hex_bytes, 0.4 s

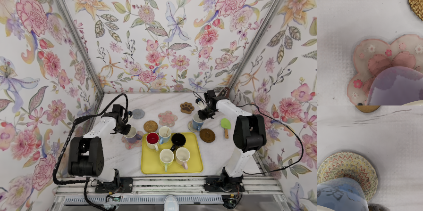R 303 763 554, -10 96 26, 92 -2 40, 10. L -216 775 453, 12 95 28, 92 0 -38, 9. Camera 860, 0 75 66, 100 0 0

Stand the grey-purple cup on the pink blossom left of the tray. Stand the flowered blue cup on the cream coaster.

8048017FC80180C807FFF7FC8048067FE7FB801FFF
